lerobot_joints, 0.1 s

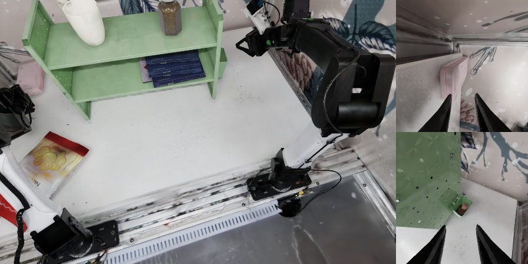R joints -16 88 70 -25 -38 -30, 427 -324 224, 71 43 -55, 51 -86 -1, 50. L joints 21 138 79 43 14 -88, 594 493 57, 95 11 -28, 28 6 96, 42. Camera -126 7 714, 47 -15 -87, -29 -96 0
{"right_j1.pos": -15.6, "right_j2.pos": 88.1, "right_j3.pos": 69.8, "right_j4.pos": -25.1, "right_j5.pos": -38.3, "right_j6.pos": -30.4, "right_grip.pos": 55, "left_j1.pos": 21.4, "left_j2.pos": 137.9, "left_j3.pos": 79.4, "left_j4.pos": 42.7, "left_j5.pos": 14.3, "left_j6.pos": -87.5, "left_grip.pos": 46}

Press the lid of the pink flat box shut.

{"right_j1.pos": -15.6, "right_j2.pos": 88.1, "right_j3.pos": 69.8, "right_j4.pos": -25.1, "right_j5.pos": -38.3, "right_j6.pos": -30.4, "right_grip.pos": 54, "left_j1.pos": 21.6, "left_j2.pos": 135.8, "left_j3.pos": 80.1, "left_j4.pos": 30.8, "left_j5.pos": 13.8, "left_j6.pos": -84.0, "left_grip.pos": 30}
